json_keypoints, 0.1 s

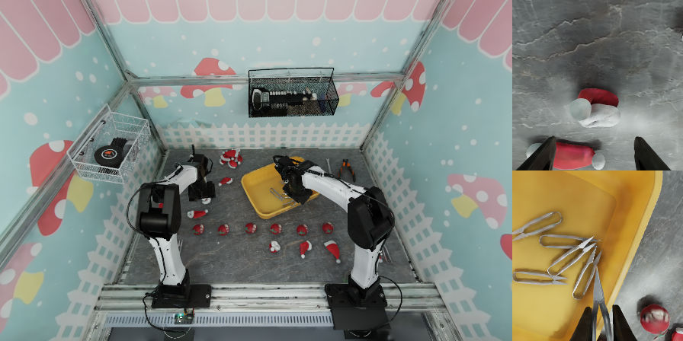R 354 -134 110, 25 -19 -95, -69 -72 -3, 16. L 387 280 49, 11 3 -99, 18 -98 -1, 65. Camera -121 42 884, 63 0 -78, -1 -100 0
{"right": {"points": [325.0, -110.9, 223.6, 367.0, -120.8, 110.2, 342.0, -147.1, 109.0]}, "left": {"points": [374.2, 276.0, 167.8, 394.5, 238.0, 48.0, 379.1, 322.0, 49.2]}}

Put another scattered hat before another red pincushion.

{"right": {"points": [298.3, -140.8, 227.4, 340.1, -144.0, 113.9, 321.2, -169.5, 112.1]}, "left": {"points": [379.7, 276.6, 147.2, 403.4, 237.4, 28.3, 387.8, 321.6, 28.3]}}
